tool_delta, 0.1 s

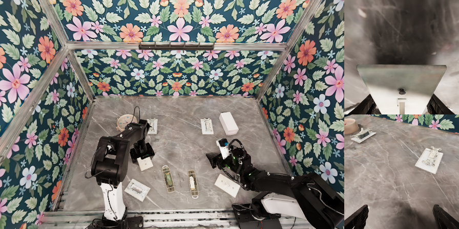R 236 845 417, -46 48 75, 86 1 52, 91. L -133 901 390, 8 98 -16, 91 0 41, 66. Camera 923, 1 79 61, 100 -2 0

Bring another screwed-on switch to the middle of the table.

R500500500500500500501 L493505478501500507459
